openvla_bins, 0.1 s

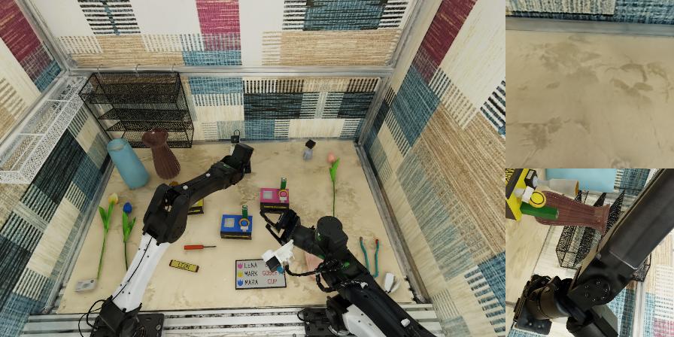R 42 147 730, -84 -33 44, -20 -57 -80, 91. L -61 -32 1068, -2 -26 97, 100 -7 0, 31. Camera 887, -1 -62 -78

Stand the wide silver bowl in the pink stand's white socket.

128 128 128 128 128 128 255 128 131 118 116 134 121 0
